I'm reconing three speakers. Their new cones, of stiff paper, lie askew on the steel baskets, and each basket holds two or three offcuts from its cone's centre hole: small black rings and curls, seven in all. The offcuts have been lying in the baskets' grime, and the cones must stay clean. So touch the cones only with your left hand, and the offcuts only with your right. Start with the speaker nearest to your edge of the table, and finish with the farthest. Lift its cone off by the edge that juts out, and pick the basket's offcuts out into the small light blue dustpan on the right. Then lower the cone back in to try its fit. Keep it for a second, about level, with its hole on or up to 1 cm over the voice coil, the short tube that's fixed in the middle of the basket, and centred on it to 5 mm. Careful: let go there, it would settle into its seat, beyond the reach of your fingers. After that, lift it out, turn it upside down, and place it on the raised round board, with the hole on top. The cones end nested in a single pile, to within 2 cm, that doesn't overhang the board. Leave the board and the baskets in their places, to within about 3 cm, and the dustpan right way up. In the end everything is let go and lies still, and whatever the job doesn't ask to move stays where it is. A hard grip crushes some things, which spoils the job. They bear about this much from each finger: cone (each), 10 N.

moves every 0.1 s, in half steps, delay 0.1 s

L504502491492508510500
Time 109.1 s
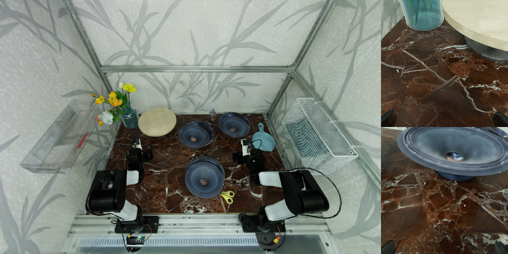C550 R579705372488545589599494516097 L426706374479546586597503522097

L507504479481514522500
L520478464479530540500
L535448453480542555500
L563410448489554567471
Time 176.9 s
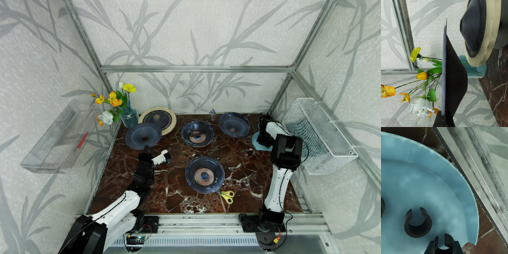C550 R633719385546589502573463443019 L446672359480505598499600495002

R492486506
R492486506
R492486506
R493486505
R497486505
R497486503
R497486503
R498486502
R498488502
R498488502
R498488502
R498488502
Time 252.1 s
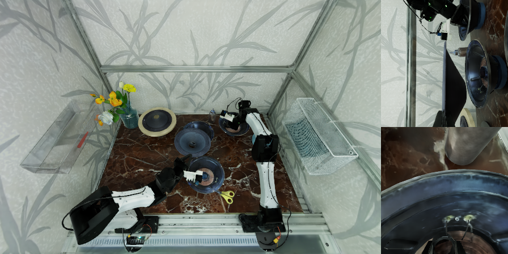C550 R567710423459583537547485587023 L504674345555506583496600496002

R503504497498500500506
R503504497
R503504497
R503504497
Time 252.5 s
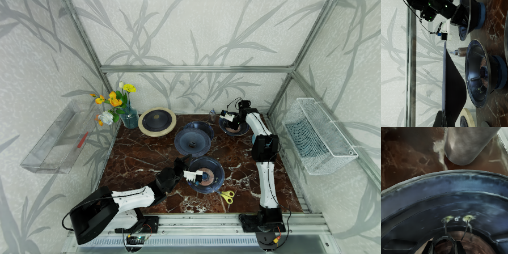C550 R567710423459584537547485587023 L504674345555506583496600496002

R503504497
R503504497
R503504497
R503504497
R503504497
R503504497
R503504497
R500504498
R501504496
R500504498
R500504498
R500504498
R500502490496500499500
R502498484492500498500
R501480486496498499500
R503462488498498500500
R511426498512500503500
R518394512526502504500
R542376495530516503500
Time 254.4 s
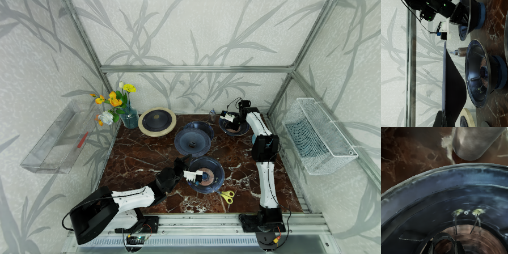C550 R568710420459586532546489588023 L504674345555506583496600496002

R570352479532530503500
R596358454526556502500
R613374445520574502500
R619416436514594501500
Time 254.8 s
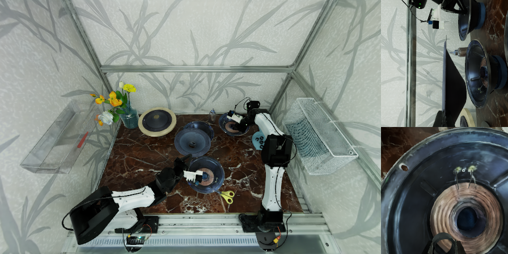C550 R581698407468586540563489577023 L504674345555506583496600496002

R623450435512606501500
R619482447516618500500
R617494463523626499500
R603512478526622495500
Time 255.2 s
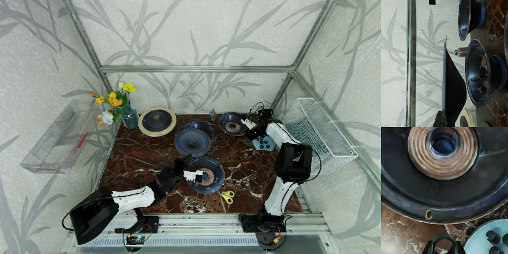C550 R599704389497590544595489529023 L504674345555506583496600496002

R592516494532616495500
R576510517534592493500
R567502531536570494500
R556496553534540495500
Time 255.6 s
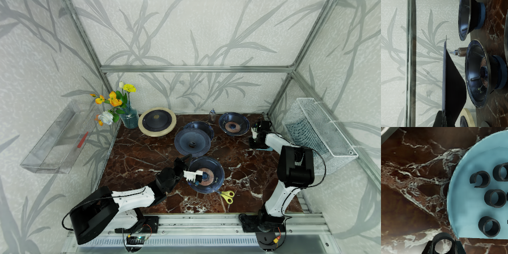C550 R608713384517589542598485491023 L504674345555506583496600496002

R544510559527516498500
R540514552519508498500
R537506547517506498500
R525498536513506499500
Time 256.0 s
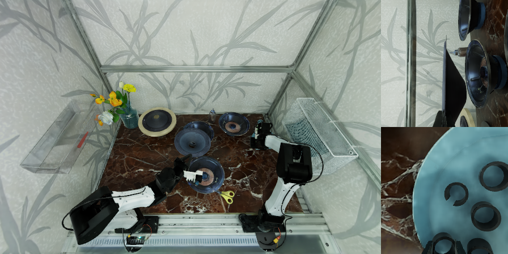C550 R614718388522587544597485482023 L504674345555506583496600496002

R515488532513504499500
R508486526511502498500
R509486525511502498500
R509486525511502498500
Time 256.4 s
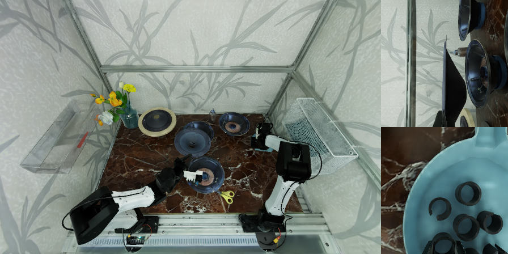C550 R615719389522587545597485481023 L504674345555506583496600496002

R509486523511502498500
R509486523511502498500
R507486522511502498500
R508486520510502500500
R507486516508502500500
R505486513506502499500
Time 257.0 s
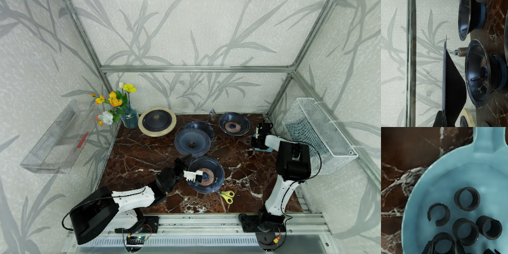C550 R616719390523586546597485480023 L504674345555506583496600496002

R501486513
R500486510
R498488508
R499492504
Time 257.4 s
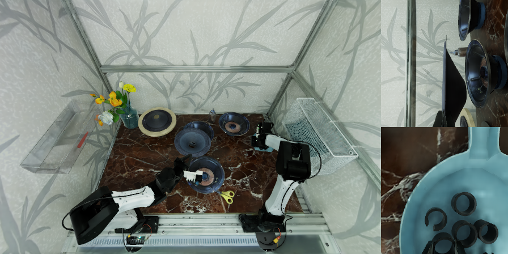C550 R616718392523585547597485480023 L504674345555506583496600496002

R497492503
R500492502
R500494502
R500494500
R500494500
R500494500
R500494500
R500494500
R502496500
R502496500
R500496500
R500496500
R500496500502500500514 L515494507503506497500
R500496500502500500510 L530488513505510495500
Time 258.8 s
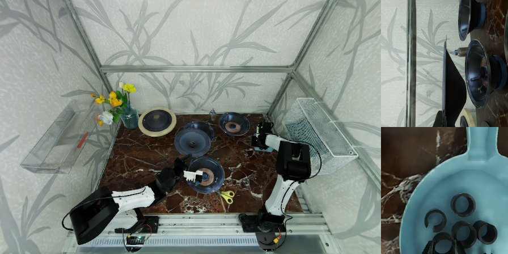C550 R616718392523585548597485479031 L505675346556507583495600495002

R500496500502500500505 L560488536505514495500
L585476558506516493500
R498500491496500501500 L608478586505516495500
R497502485491500502500 L617490598502516500500
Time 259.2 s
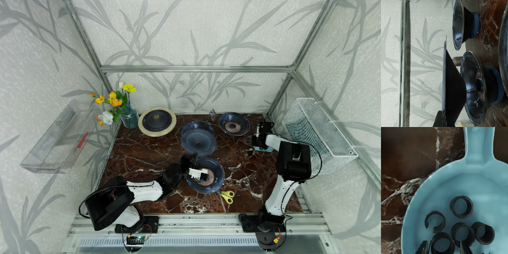C550 R616717392523584549597485479033 L516678353560509579494600493002

R496490481491498502500 L625498602500518502500
R497476479491498502500 L625502602499518504500
R495458468496496501500 L623508601497520503500
R495448460 L620514603497520505500
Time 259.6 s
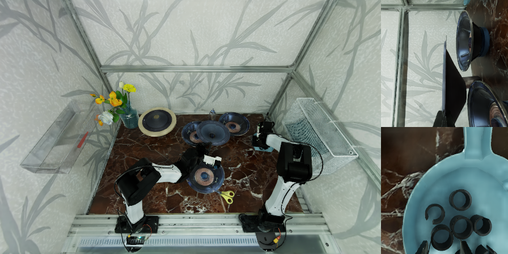C550 R616714390523585547597485479033 L538678370567509574494600494002

R494452433500494500511 L620522605494518509500
R494472406496494501511 L620526603493518511500
R495498392491494502515 L617524600494518509500
R497508403489496504509 L610526596494516509500
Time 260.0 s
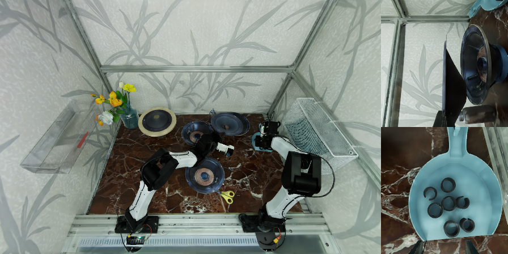C550 R617702378525582551596485478049 L562678389573509567494600494002

R497514430491496504508 L586528583497512505500
R495518448491498504500 L566528572500508502500
R493522468491496502500 L534538549502504500500
R493524478491496504500 L515540534505500497500
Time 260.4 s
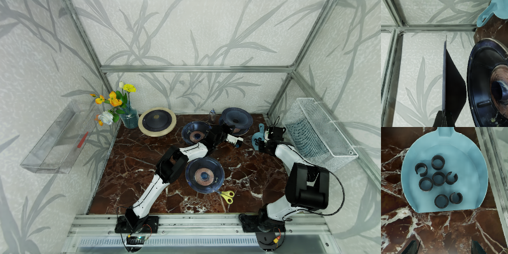C550 R617701372526582551596485477054 L573680398576506564495600495002

R493522484491496504500 L500550520
R493522486491496504500 L496544518504500499500
R493522486491496502500 L495532515504500501500
R493522486491496504500 L493522515502500500500
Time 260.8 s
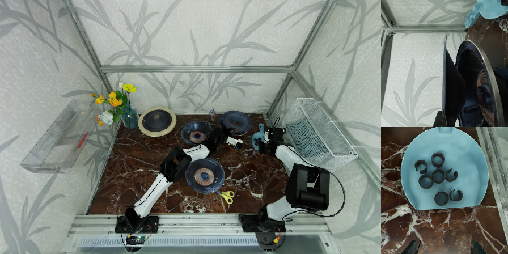C550 R617702371525582551596485477054 L574690399576509564494600494002

R494520488491496502500 L493510513
R496516491493496503500 L493504513
R497514493 L493504513
R499512496 L493506513
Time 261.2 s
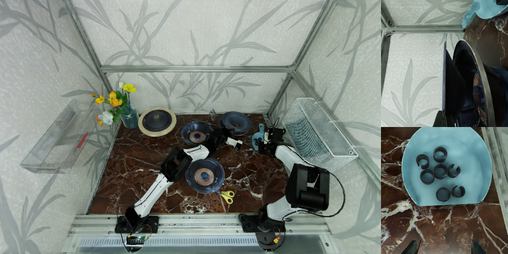C550 R616703370524584549597485479054 L574691399576509564494600494002

R498508498 L493506513
R500504500 L493506513
R500504500 L493504511
R500504502 L496498507
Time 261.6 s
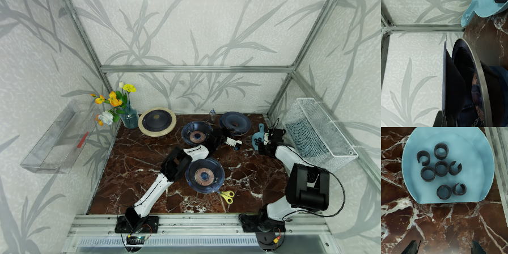C550 R616704369523584548597485479054 L573693400576509564493600493002

L501490504
L504486501
L504490499
hold
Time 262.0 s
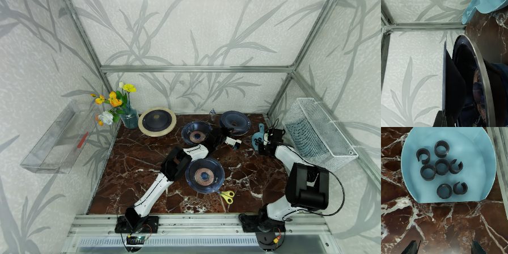C550 R616705369523585548597485479054 L573691401576508565494600495002

L500504498
L500504498
L500504498
L500504498
L500504498
L500504498
L500504498
hold
L500504498
L500504498
L500504498
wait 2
L498502500502500500500
L498502500502500498500
L498512500
L496522501
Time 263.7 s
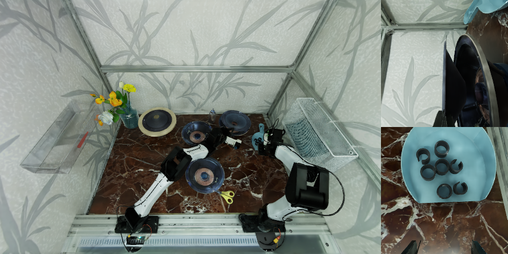C550 R616705369523585548597485479054 L573691401576507565495600496002

L496532501
L496540501497500503500
L496528501
L496516501
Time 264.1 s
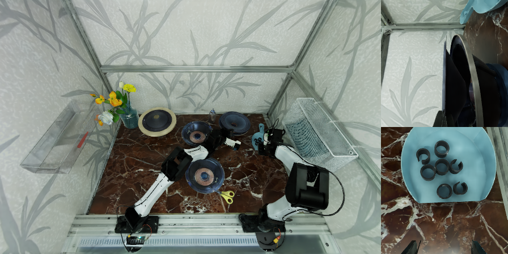C550 R616705369523585548597485479054 L573695401576508565494600495002

L496506501
L496504501
L496504501
L495504503
L497504503
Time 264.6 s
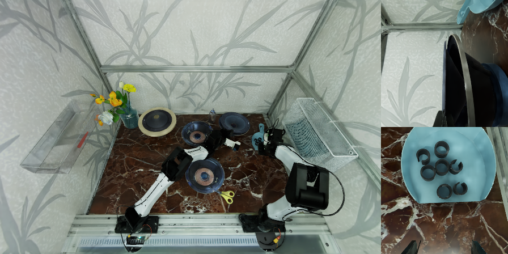C550 R616704369523585548597485479054 L573696401576508564494600495002

L497502503
L497502503
L497502503
L498502502
hold
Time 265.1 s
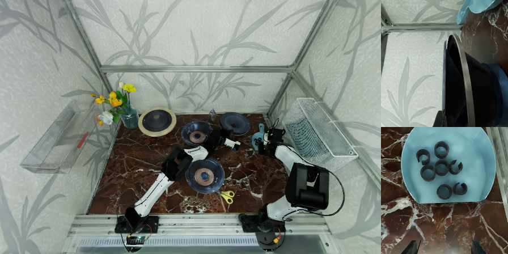C550 R616704370523585548597485479054 L572696401576508564494600495002

hold
hold
L498504502
L496504501
L496504501
L496504501
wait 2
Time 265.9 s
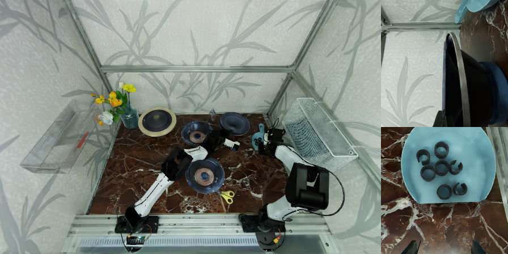C550 R616704370523585548597485479054 L572697401576508564493600495002

hold
hold
hold
hold
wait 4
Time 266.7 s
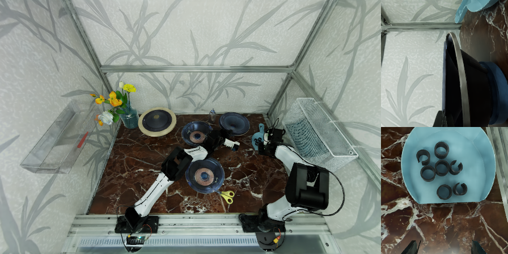C550 R616704370523585548597485479054 L572697401576508564493600495002

hold
hold
hold
hold
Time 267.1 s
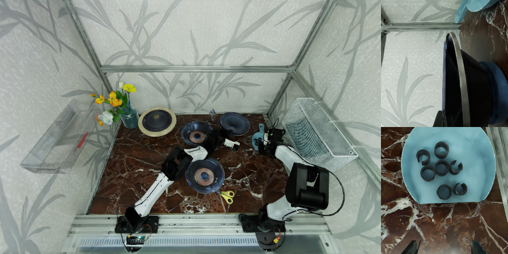C550 R616704370523585548597485479054 L572697401576508564493600495002

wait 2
L498494500498500502500
L498492500495500505500
L495462495493498503500
L490430490494496501500
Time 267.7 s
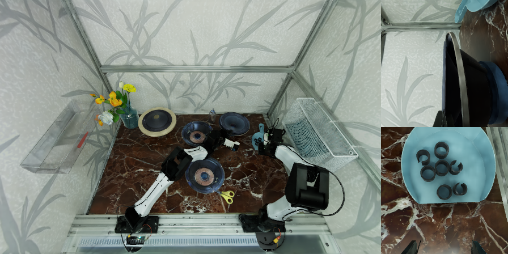C550 R616704370523585548597485479054 L572697401576509564493600494002

L476390470485498493500
L467354454478498481500
L447334445456494459500
L433324444435492440500
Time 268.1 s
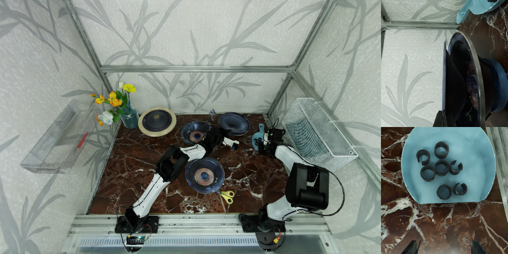C550 R616704370523585548597485479054 L566685396575514564496598483002

L414338456414484419500
L399358473396480407500
L390390490388476397500
L386412497383474392500
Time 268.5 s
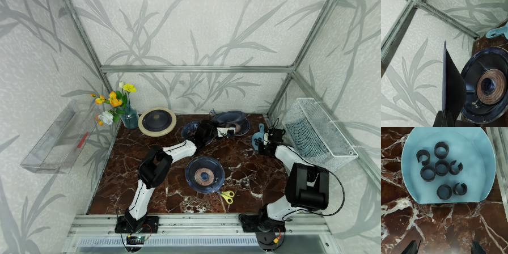C550 R616704370523585548597485479054 L547660393572511568543571444002

L383430502386474388500
L380436506391472383500
L373446510396470378500
L368454513401468375500
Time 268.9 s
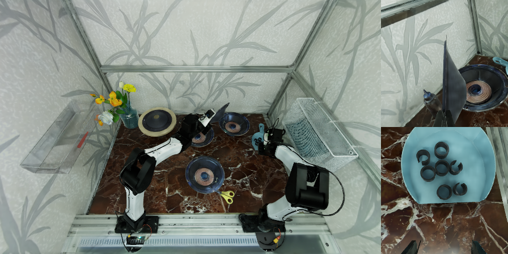C550 R616704370523585548597485479054 L527655396565513575574513434002

L363466518408466371500
L358472520415464368500
L352482522424462364500
L347486523432458362500
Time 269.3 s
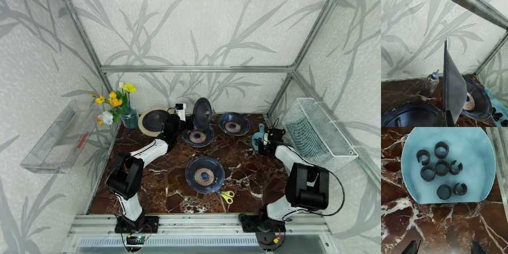C550 R616704370523585548597485479054 L501659401553515584573442465002

L343494522444456365500
L342498520452454368500
L349500517467456390500
L355500515481458410500
